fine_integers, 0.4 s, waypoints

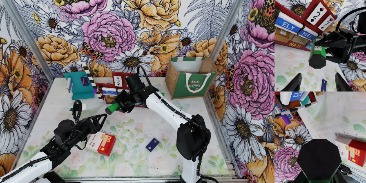R 346 49 209, 14 75 -65, -45 -53 -72, 38. L 272 105 221, 76 -63 -17, -36 -62 70, 59. Camera -135 -58 885, 65 -1 -76, -1 -100 1
34638,4910,20855,-21930,6060,865,3773,27239,10509,22133,19045,905,11871,5895

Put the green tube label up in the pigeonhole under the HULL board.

34467,4836,20788,-21932,6100,832,2672,27238,10509,22132,19045,905,11871,5816
